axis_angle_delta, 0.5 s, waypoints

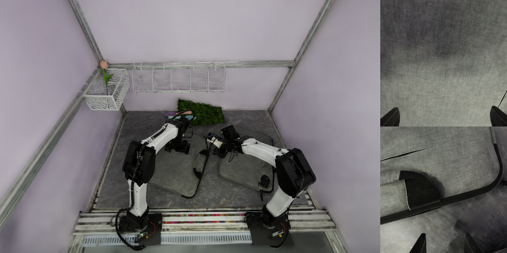R 352 -87 72, 32 41 -85, 81 -59 2, 35. L 340 132 84, 2 0 -100, -19 -98 -1, 88. Camera -119 72 875, 64 -1 -77, -2 -100 0

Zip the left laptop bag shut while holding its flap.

right position: 8.0 -1.4 0.0; rotation: -0.25 -0.19 0.95 40.6; gripper: 3.4
left position: 0.0 -0.1 0.0; rotation: -0.92 0.36 -0.15 0.4
